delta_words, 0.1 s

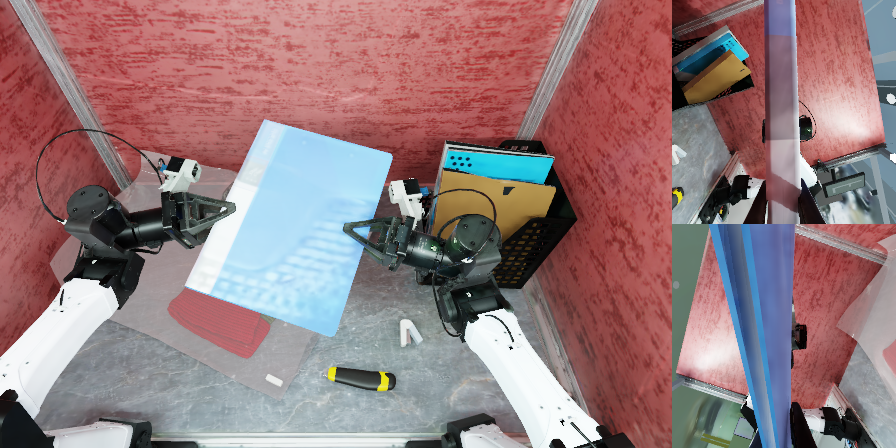R 29 490 391, -96 -9 28, 1 94 34, 7. L -170 480 422, 98 -8 20, -1 -95 -32, 20. Camera 872, 0 77 64, 100 -1 0

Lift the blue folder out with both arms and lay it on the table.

R left 2 up 5 away 1 tipnear 15 close 7 L left 3 down 7 near 3 tipnear 13 cw 1 close 12
